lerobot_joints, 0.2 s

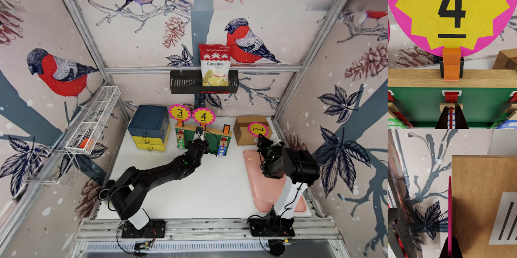R joints -9 115 34 81 -11 90, 469 -348 131, 100 3 -1, -1 0 -100, 4. L joints -46 93 56 20 -32 -10, 391 23 223, 94 -21 -26, -22 -98 0, 6. Camera -116 61 899, 64 0 -77, -1 -100 -1
{"right_j1.pos": -8.8, "right_j2.pos": 114.7, "right_j3.pos": 34.2, "right_j4.pos": 81.0, "right_j5.pos": -10.7, "right_j6.pos": 89.9, "right_grip.pos": 4, "left_j1.pos": -46.2, "left_j2.pos": 93.1, "left_j3.pos": 56.1, "left_j4.pos": 19.9, "left_j5.pos": -32.1, "left_j6.pos": -9.8, "left_grip.pos": 6}

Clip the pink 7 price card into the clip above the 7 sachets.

{"right_j1.pos": -8.8, "right_j2.pos": 114.7, "right_j3.pos": 34.0, "right_j4.pos": 81.6, "right_j5.pos": -10.8, "right_j6.pos": 89.9, "right_grip.pos": 0, "left_j1.pos": -46.2, "left_j2.pos": 93.1, "left_j3.pos": 56.1, "left_j4.pos": 19.9, "left_j5.pos": -32.1, "left_j6.pos": -9.8, "left_grip.pos": 5}
